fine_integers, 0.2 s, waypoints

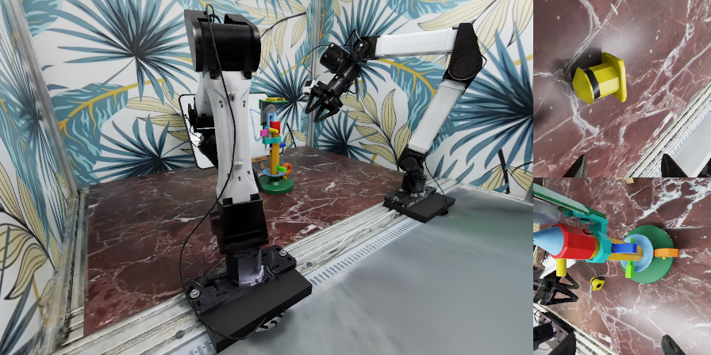R 275 -124 256, 30 57 -77, 15 -82 -55, 58. L 202 157 68, -31 -50 -81, -36 -73 59, 50. Camera -301 462 349, 77 -53 -36, -57 -82 0
27525,-12377,25555,-24943,-696,-4458,5837,20164,15726,6822,24594,-6023,-2584,4993

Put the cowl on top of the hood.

27536,-12355,25569,-24935,-708,-4455,5746,22383,15951,7026,26668,-807,-2997,5026
